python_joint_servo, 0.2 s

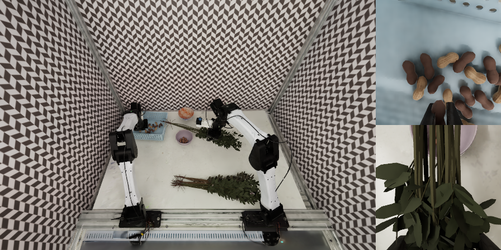R joints 25 126 122 -72 -17 -51, 412 -54 144, 7 35 -93, 98 -20 -1, 72. L joints 8 135 115 -48 0 0, 539 386 45, 34 6 -94, 15 -99 0, 12. Camera -115 55 888, 63 2 -78, 0 -100 -2
right.servo_j([0.444, 2.201, 2.126, -1.260, -0.296, -0.890])
right.gripper.move(0.072)
left.servo_j([0.141, 2.364, 2.007, -0.843, -0.005, -0.009])
left.gripper.move(0.012)

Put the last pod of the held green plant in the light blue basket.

right.gripper.move(0.068)
left.servo_j([0.140, 2.368, 2.012, -0.840, 0.009, -0.006])
left.gripper.move(0.008)
